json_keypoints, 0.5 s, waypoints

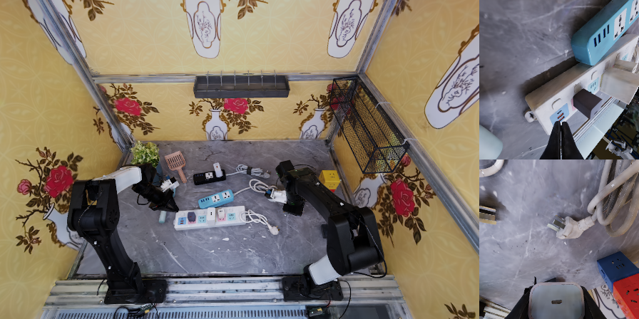R 265 -281 106, 11 -23 -97, 90 -39 19, 42. L 289 211 68, -17 -60 -78, -12 -78 62, 0. Camera -134 -62 882, 65 0 -76, -1 -100 -1
{"right": {"points": [252.3, -252.7, 221.7, 237.0, -268.8, 99.7, 292.9, -292.8, 111.6]}, "left": {"points": [309.6, 282.3, 162.3, 287.5, 202.8, 74.6, 290.0, 218.3, 62.2]}}

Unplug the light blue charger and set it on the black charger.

{"right": {"points": [227.4, -298.3, 208.0, 218.2, -350.5, 99.9, 237.9, -354.0, 101.8]}, "left": {"points": [309.8, 281.1, 175.2, 290.4, 196.0, 92.2, 293.3, 210.7, 78.9]}}
